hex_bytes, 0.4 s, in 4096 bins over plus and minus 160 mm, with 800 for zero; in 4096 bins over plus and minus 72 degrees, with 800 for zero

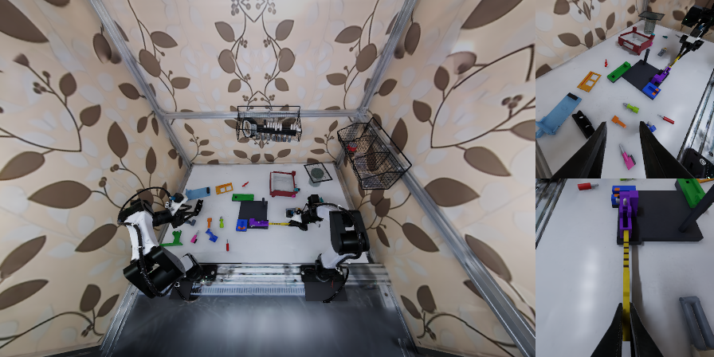R 109 858 376, -72 70 3, 4 0 100, 8. L -378 672 365, 61 57 56, 67 1 -74, 41. Camera 896, -2 77 64, 100 2 0

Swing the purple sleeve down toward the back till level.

8617FF8488098047F3FFF8008008008008008008F8
